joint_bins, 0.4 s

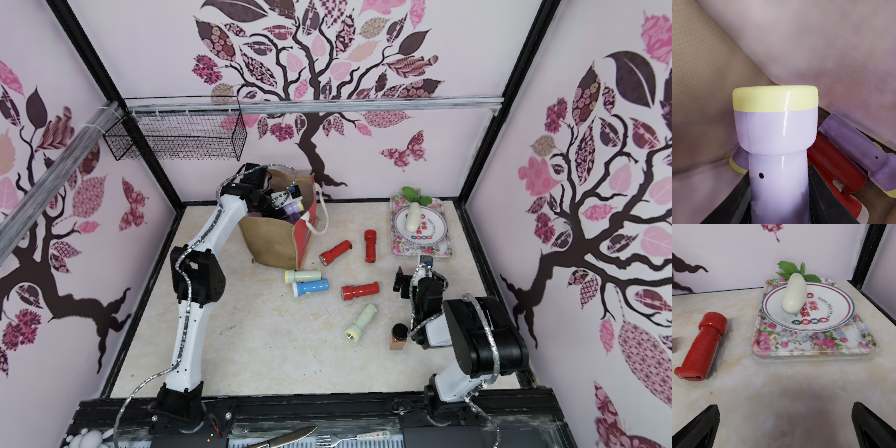R joints 4 92 13 59 9 5, 360 -306 89, 94 -9 -34, -10 -99 -3, 93. L joints -15 143 140 -55 18 55, 572 111 148, 43 -42 -80, -89 -34 -30, 35. Camera -128 -59 913, 64 0 -77, -2 -100 -1

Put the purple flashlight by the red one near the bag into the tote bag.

128 128 128 128 128 128 255 129 151 140 122 132 127 0
